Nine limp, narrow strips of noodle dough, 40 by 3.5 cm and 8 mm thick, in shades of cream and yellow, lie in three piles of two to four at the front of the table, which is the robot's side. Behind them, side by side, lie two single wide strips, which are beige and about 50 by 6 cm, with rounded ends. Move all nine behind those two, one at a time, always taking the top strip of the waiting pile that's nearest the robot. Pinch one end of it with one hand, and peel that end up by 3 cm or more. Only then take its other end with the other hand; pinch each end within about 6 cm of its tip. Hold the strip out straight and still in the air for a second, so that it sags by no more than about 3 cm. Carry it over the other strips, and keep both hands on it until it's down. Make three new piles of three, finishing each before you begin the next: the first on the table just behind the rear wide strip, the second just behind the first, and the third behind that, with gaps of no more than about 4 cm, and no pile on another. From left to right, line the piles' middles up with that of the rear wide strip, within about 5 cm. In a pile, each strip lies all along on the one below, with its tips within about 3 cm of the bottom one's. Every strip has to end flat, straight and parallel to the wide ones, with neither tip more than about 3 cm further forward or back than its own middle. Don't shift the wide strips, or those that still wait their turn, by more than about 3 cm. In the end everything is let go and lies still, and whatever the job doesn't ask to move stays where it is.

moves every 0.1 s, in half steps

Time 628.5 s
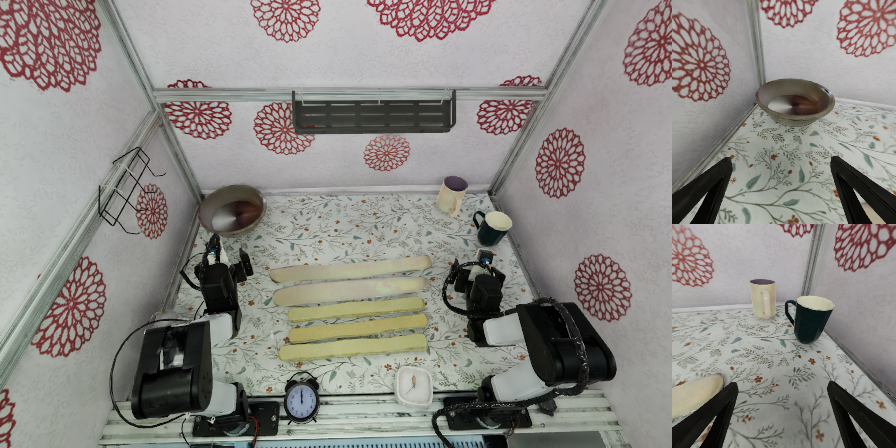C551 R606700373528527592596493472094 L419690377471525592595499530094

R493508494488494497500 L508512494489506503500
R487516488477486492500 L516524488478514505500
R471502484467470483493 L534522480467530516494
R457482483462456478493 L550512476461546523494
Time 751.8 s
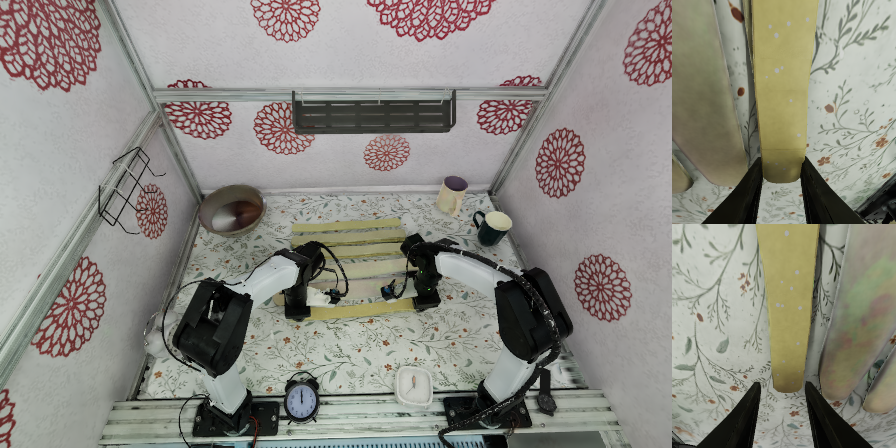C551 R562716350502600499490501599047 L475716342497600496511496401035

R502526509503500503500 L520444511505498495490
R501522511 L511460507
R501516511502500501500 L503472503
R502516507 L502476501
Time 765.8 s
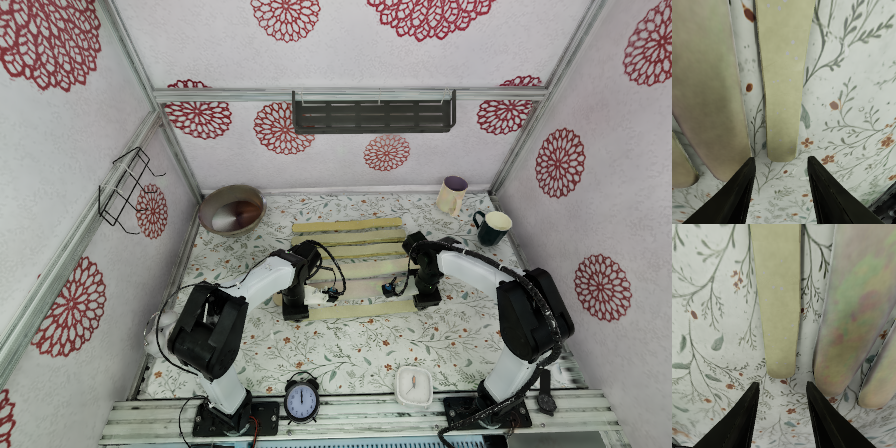C551 R563715352501600500490500600050 L474716343499600498512499401050

R503500495
hold
hold
hold
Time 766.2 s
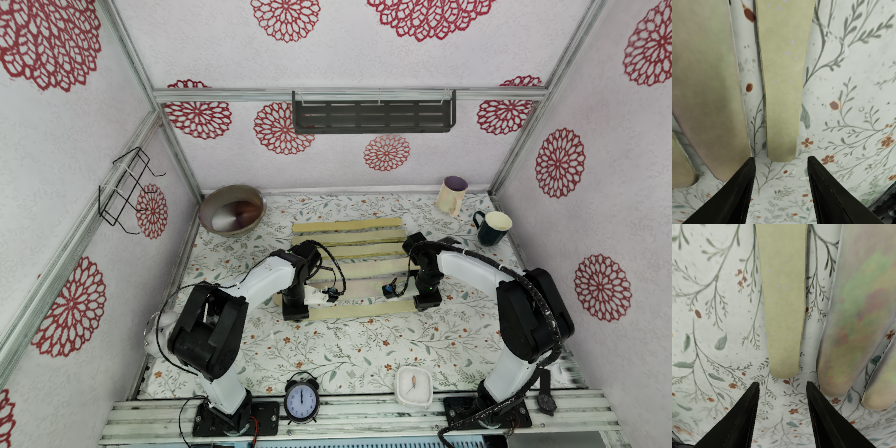C551 R563715351501600499491501600050 L474716343499600498512499401050

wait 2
L495510503502502499500
L490522508502504499500
L492530508502506499500
L495530513505506497500
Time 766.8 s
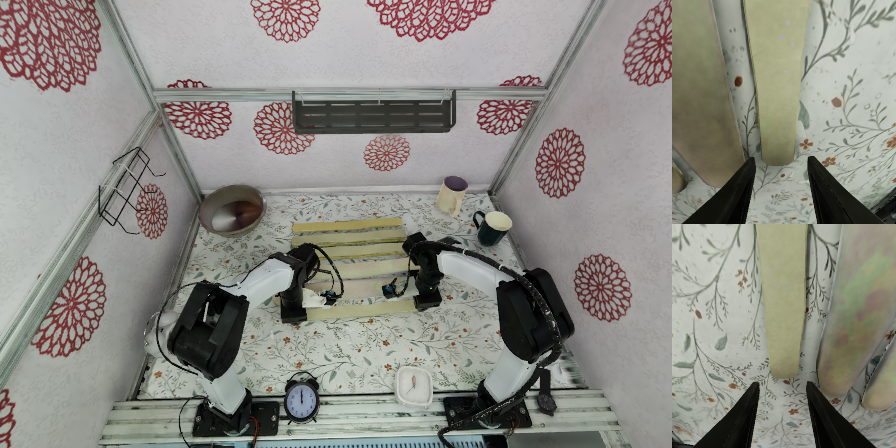C551 R563715351501600499491501600050 L472719342499600497512497401050

L499526512505506497500
L499522510
L501516511502504499500
L502512509
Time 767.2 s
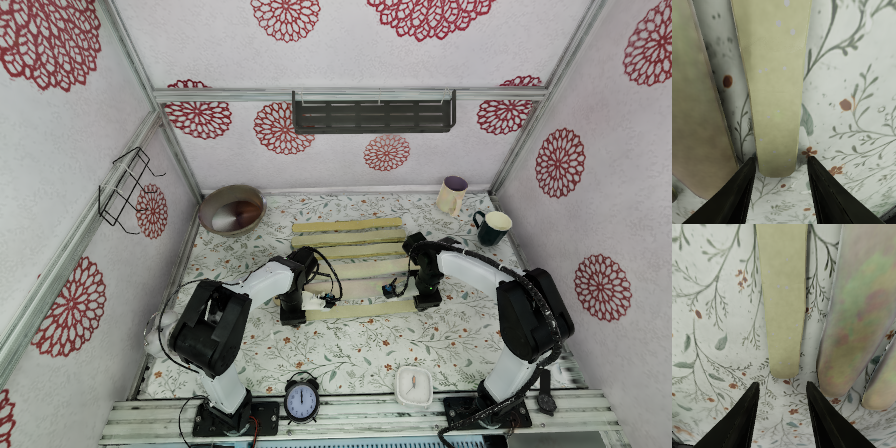C551 R563715351501600499491501600050 L471722341499600497511497401050

L502508509
L500506508
L500504508
L500504508
L500504508
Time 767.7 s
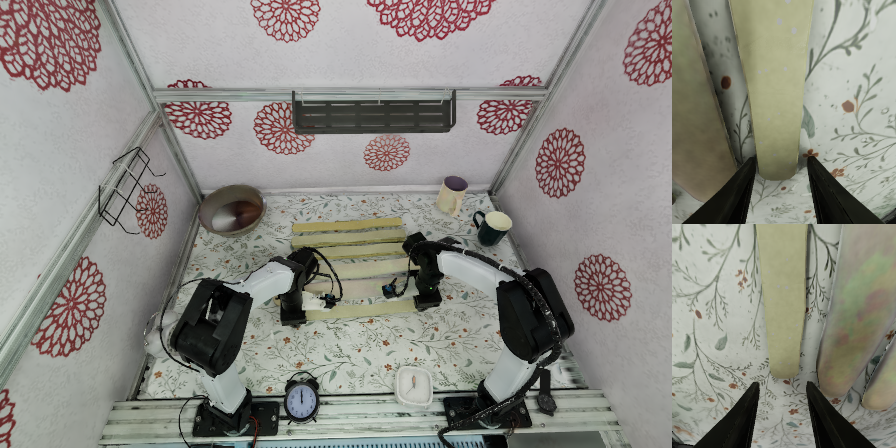C551 R563715351501600499491501600050 L472722342499600497510497401050

L500504508
L500504506
L501502504
hold
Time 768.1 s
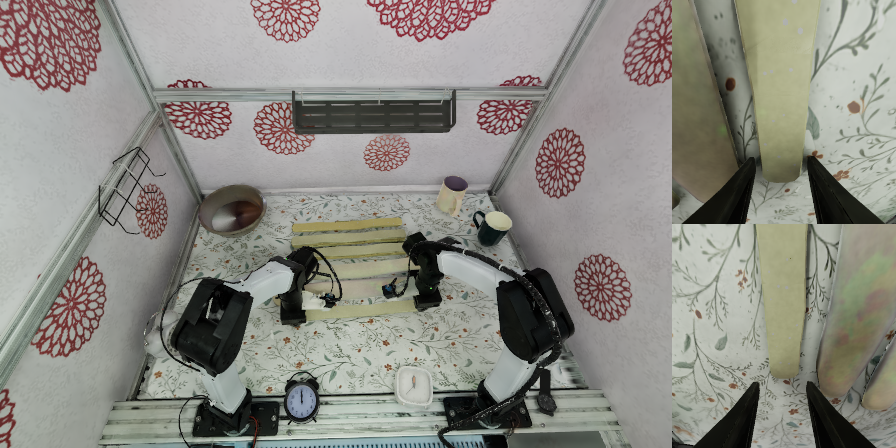C551 R563715351501600499491501600050 L472723342499600498509498400050

hold
hold
hold
L501500498500500500477
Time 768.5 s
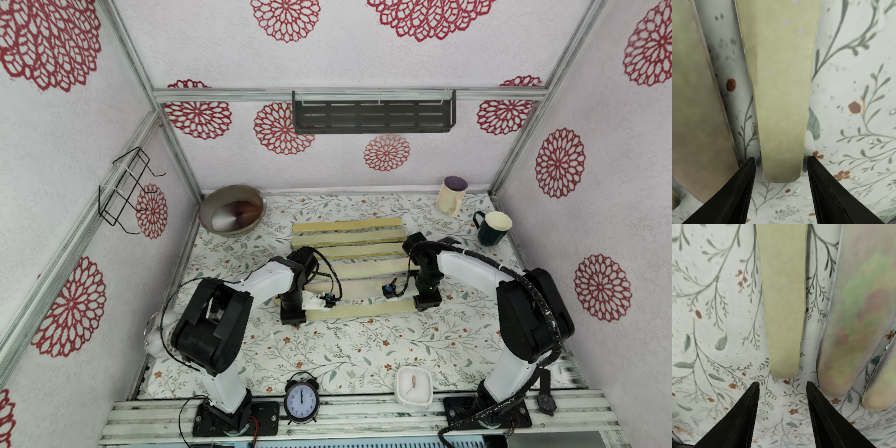C551 R563715351501600499491501600050 L472723343499600498509498400045

L501500498500500500477
L500500500500500500488
L501500498500500500493
L501500498500500500493
L501500498500500500493
L498488493498498501490
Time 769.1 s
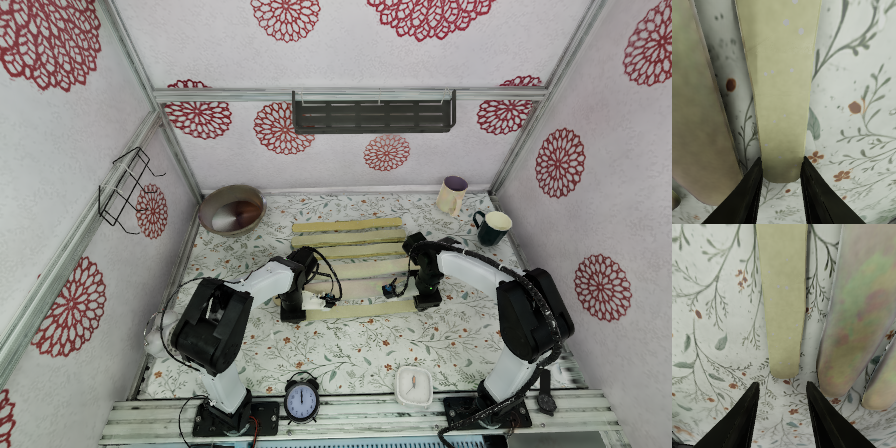C551 R563715351501600499491501600050 L472723343499600498509498400035

L495478486493500502490
R493510504 L502456486493500502490
R485522509504500501500 L509436488495500503490
R486530505 L524428504502498499490
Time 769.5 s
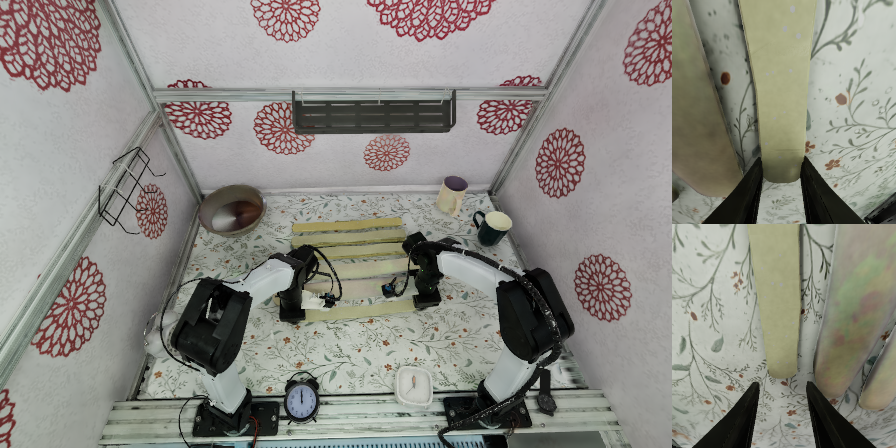C551 R562715352500600501490499600050 L471719341497600495509495401035

R490538499 L531428514507498496490
R494538498 L526446511507498496490
R496534499497502497500 L517460506505496497490
R499528498 L508472500
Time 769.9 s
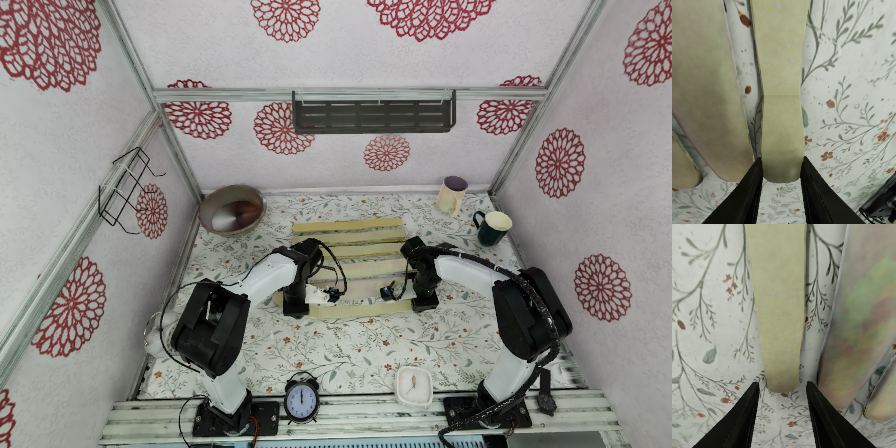C551 R561719351500600502490498600050 L474715343498600496509496400035

R499524496495502497500 L508474502
R502520494495502497500 L508474502
R501518496495502497500 L509474504505498497490
R501518496 L507478504505498497490
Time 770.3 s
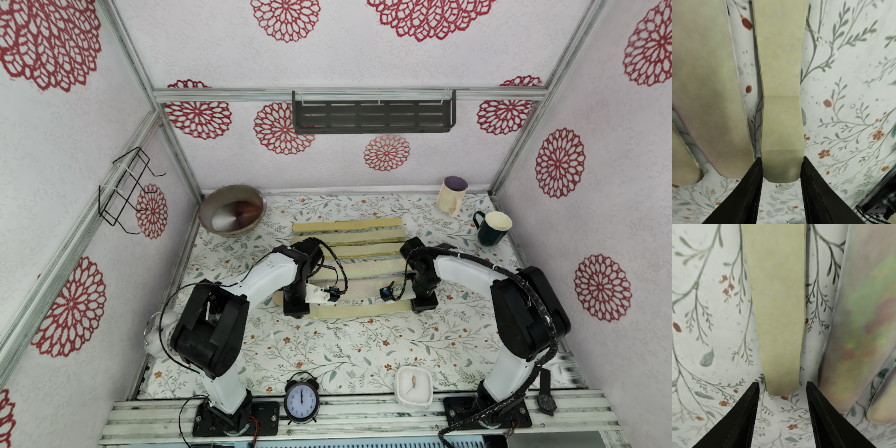C551 R561719351500600502491498600050 L474714343498600496509496401035

R501518496 L505484503
R501516496 L501492502
R501512496
R499506498
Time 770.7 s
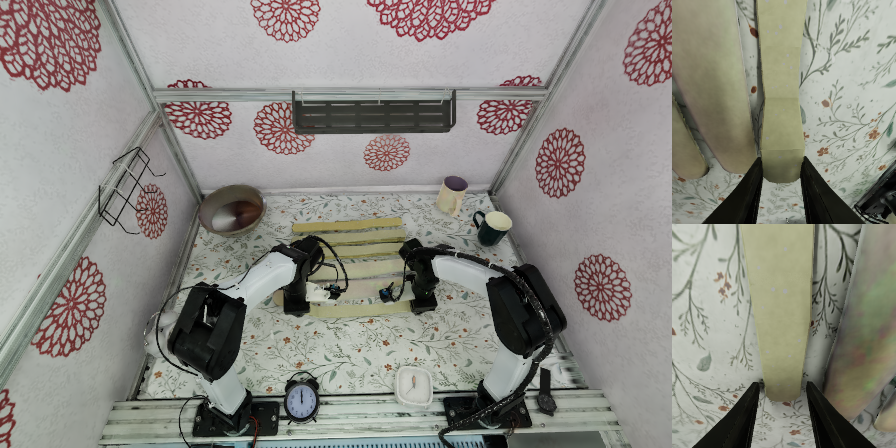C551 R561721351501600500492501600050 L475712343499600498510498401035

hold
hold
hold
hold
hold
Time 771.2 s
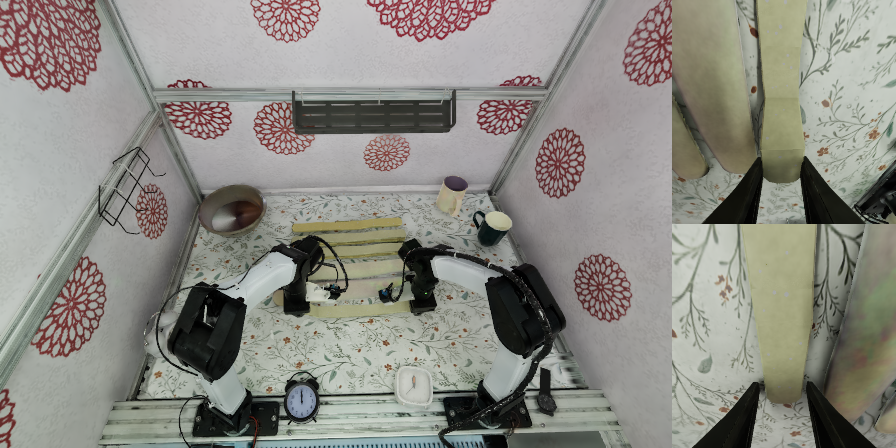C551 R561722351501600499492501600050 L475712343499600498510498401035

R502500501500500500477
R502500501500500500477
R502500501500500500488
R502500501500500500492
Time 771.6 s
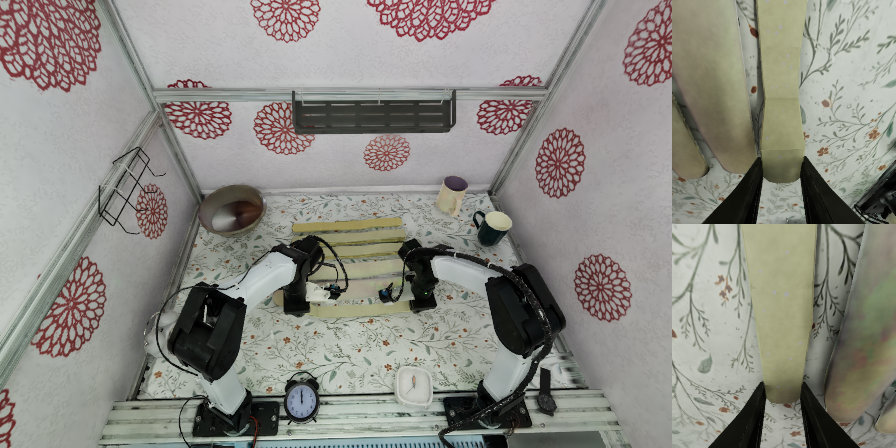C551 R561722351501600499492501600035 L475712343499600498510498401035

R502500501500500500492
R502500501500500500492
R506488493497500497490 L497496497
R510474484493500496490 L491490494498502501490
R513444483493500496490 L484480492
R512416485493500496490 L477468492
